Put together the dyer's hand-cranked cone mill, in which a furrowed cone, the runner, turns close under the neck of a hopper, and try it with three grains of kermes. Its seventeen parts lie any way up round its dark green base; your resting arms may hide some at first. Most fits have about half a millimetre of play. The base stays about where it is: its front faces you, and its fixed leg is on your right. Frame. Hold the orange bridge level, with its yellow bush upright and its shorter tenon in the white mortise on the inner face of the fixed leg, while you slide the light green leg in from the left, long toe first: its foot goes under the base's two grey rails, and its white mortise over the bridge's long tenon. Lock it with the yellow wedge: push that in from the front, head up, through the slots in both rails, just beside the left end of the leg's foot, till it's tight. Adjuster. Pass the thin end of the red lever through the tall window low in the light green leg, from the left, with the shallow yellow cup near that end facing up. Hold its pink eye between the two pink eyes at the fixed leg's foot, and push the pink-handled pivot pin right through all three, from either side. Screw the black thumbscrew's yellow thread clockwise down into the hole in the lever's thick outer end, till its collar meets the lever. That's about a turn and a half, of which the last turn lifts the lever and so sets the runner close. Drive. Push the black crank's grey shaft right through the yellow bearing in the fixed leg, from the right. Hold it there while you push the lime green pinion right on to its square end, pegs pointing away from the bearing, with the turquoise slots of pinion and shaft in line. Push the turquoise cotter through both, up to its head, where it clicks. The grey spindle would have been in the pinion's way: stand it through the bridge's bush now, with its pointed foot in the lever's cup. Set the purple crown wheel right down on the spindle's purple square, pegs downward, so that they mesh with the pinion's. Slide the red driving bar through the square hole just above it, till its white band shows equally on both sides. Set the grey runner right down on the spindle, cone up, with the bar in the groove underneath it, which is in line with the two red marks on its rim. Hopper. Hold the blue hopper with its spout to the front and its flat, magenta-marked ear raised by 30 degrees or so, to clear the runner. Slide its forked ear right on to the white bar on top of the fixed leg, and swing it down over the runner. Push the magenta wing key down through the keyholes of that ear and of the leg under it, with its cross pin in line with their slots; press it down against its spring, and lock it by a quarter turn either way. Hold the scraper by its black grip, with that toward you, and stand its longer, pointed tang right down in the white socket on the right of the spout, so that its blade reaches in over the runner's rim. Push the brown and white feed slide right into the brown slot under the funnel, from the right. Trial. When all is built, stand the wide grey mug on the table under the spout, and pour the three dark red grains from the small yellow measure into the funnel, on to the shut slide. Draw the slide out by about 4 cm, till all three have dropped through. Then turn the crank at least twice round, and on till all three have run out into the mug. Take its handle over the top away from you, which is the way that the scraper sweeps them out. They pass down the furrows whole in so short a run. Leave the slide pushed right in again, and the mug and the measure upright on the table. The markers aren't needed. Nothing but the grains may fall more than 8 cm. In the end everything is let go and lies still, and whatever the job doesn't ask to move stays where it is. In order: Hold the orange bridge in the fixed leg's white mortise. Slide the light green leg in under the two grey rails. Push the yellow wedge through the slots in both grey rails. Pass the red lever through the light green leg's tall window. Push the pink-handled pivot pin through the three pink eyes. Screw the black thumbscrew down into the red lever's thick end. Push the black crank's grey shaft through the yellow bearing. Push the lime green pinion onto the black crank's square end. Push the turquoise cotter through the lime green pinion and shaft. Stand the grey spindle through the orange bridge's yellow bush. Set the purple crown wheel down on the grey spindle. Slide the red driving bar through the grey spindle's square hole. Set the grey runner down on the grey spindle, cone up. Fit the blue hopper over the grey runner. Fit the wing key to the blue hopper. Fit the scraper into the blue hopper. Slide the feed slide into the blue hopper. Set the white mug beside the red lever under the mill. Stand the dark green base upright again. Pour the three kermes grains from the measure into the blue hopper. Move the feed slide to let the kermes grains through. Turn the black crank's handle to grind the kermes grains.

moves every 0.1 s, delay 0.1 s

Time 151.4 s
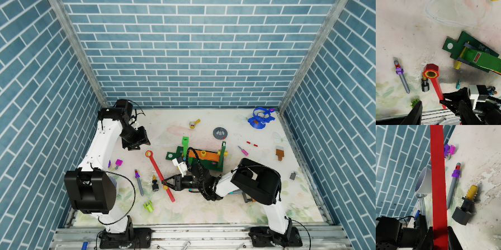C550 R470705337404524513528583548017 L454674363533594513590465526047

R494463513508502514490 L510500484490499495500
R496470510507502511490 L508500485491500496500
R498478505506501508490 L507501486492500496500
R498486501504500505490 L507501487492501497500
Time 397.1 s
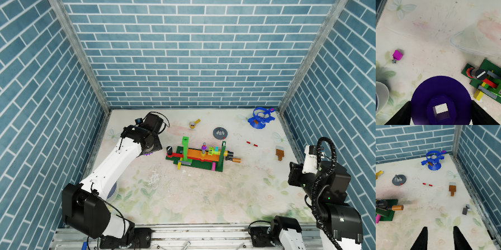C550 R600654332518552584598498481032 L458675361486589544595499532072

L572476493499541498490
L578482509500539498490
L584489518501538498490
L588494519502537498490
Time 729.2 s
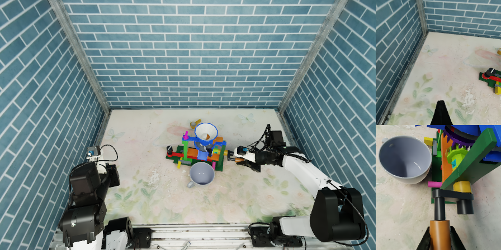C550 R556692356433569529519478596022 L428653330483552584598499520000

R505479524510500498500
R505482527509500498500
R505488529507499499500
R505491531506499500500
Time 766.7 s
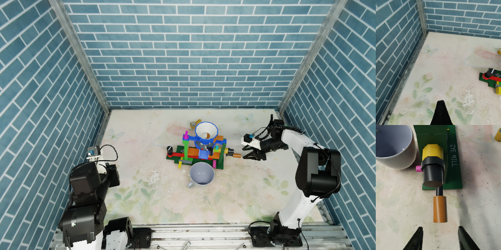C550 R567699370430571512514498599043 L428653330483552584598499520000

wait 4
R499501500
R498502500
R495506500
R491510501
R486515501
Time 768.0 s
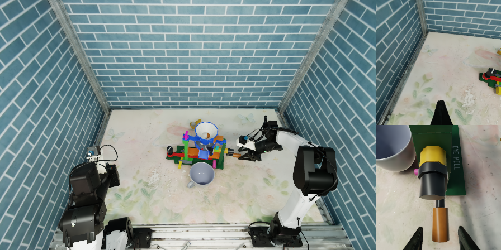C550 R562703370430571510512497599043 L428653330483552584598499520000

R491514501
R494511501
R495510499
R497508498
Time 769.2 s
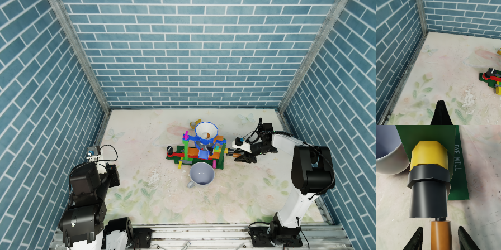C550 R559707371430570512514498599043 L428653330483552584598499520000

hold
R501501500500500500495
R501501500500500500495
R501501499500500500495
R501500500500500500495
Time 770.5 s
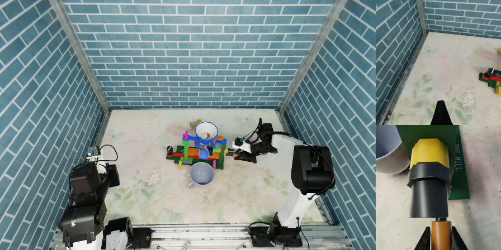C550 R559708371430570511514498599025 L428653330483552584598499520000

R500500500500500500495
R500500500500500500495
R500500500500500500495
R500500500500500500495
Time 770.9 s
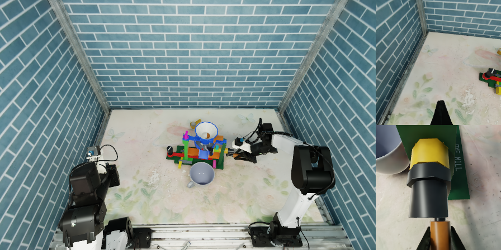C550 R559708371430570511514498599022 L428653330483552584598499520000

R500500500500500500509
hold
hold
hold
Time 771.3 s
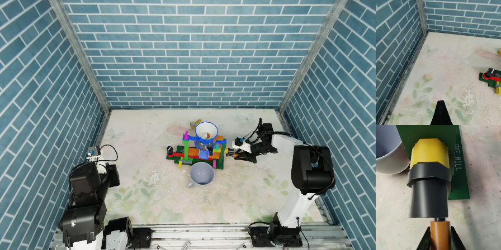C550 R559708371430570511514498599022 L428653330483552584598499520000

R500500497
R499500495
R498500489499500500500
R498500485498500500500
R498497479
R497494474
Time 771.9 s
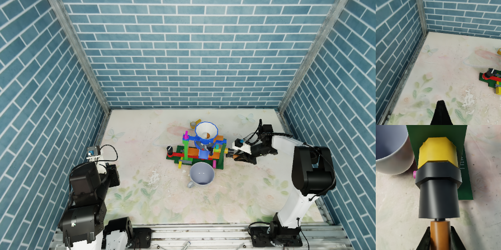C550 R559708369429569511514498599022 L428653330483552584598499520000

R497490473500501498500
R497486474
R498482479503501498500
R498480483505500497500
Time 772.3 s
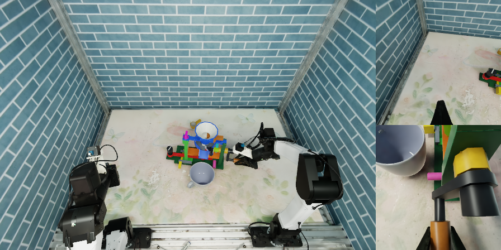C550 R558705362429569512514497599022 L428653330483552584598499520000

R499477487507500497500
R499475491509500497500
R500473496510501497500
R500472500511501498500
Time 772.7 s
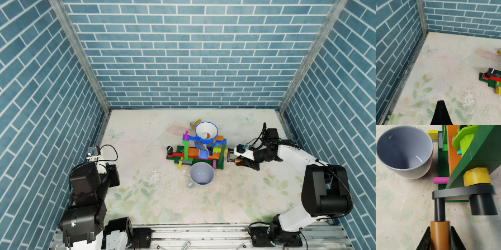C550 R557699359430570517514490599022 L428653330483552584598499520000

R501472506511501498500
R502473510511501498500
R503473516511501497500
R504470521512501497500
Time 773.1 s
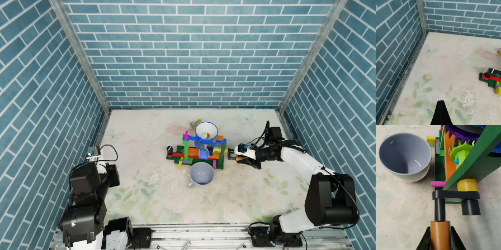C550 R557693359431569522514483598022 L428653330483552584598499520000

R505470527513501497500
R506472532514501497500
R507478536513501497500
R506485537511501497500
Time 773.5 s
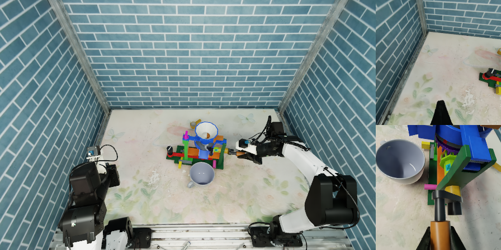C550 R558687363431568526513477596022 L428653330483552584598499520000

R507493535508501498500
R506499533506501498500
R506505530503501498500
R505509527501500499500
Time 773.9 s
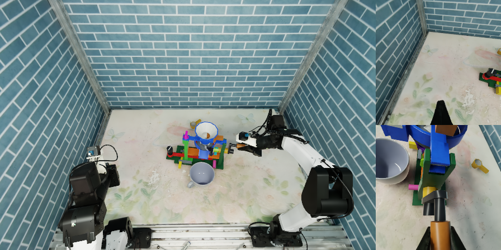C550 R559685373432567530514472595022 L428653330483552584598499520000

R504513522499500499500
R504516517497500499500
R503517511496500500500
R502518508495499500500
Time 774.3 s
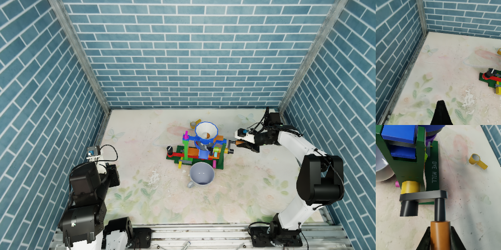C550 R560691379432568528515475596022 L428653330483552584598499520000

R502519503494499501500
R501520500493499501500
R500518495492499501500
R499516492493499502500
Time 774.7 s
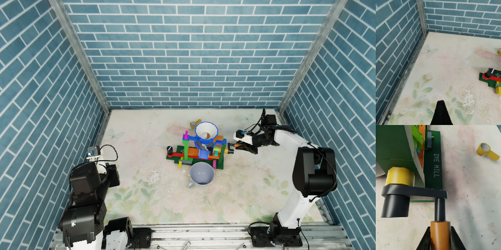C550 R561698380432570523515482597022 L428653330483552584598499520000

R497514488493499502500
R496514486493499502500
R496511487495499502500
R496510486495500502500
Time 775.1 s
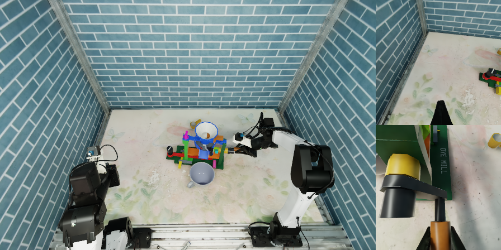C550 R560704377432571517514490599022 L428653330483552584598499520000

R497507486495500502500
R498506487496500501500
R499503492
R499502492498500500500
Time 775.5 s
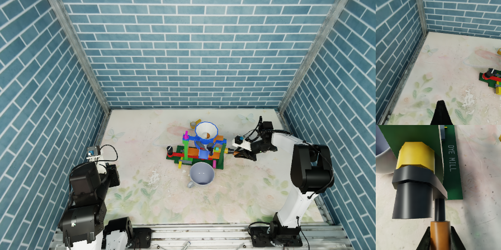C550 R559707373430570513514496599022 L428653330483552584598499520000

R499501491
R499501489498500500500
R500500491
R500500491
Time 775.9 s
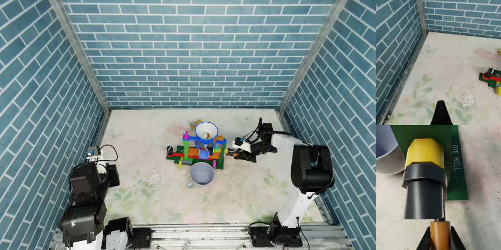C550 R559708371429570512514498599022 L428653330483552584598499520000

R500500491
R500499491
R500499494
R500499495
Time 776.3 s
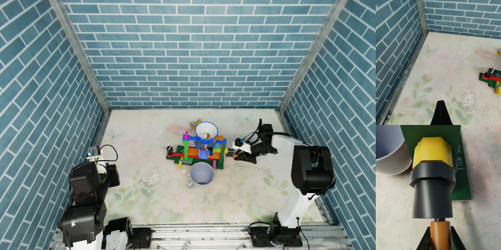C550 R559708370429569511514498599022 L428653330483552584598499520000

R501499496
R501499495
R501499495
R500499496
hold
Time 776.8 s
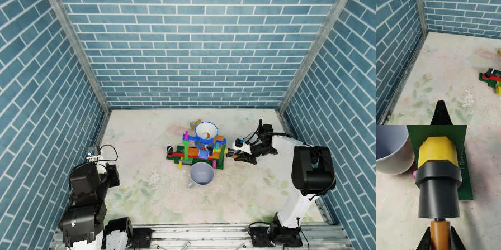C550 R559708369429569511514499599022 L428653330483552584598499520000

hold
hold
hold
hold
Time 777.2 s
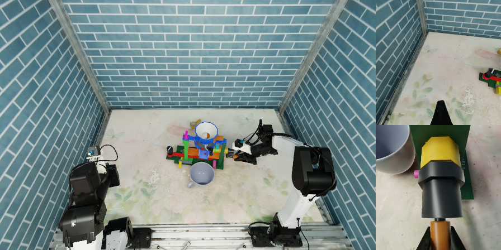C550 R559708369429570511514498599022 L428653330483552584598499520000

hold
hold
hold
hold
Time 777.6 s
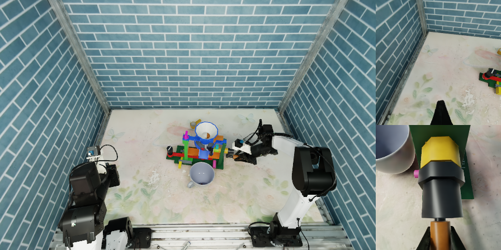C550 R559708369430570511514498599022 L428653330483552584598499520000

hold
R501500501499500500490
R502501501499500501490
R502501501
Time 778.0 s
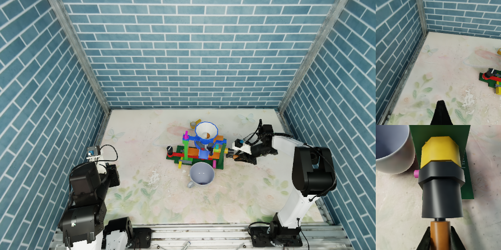C550 R559708369430570511514498599021 L428653330483552584598499520000

R501501502
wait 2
R501501502500500501525
R500501501500500501525
R500501502500500501517
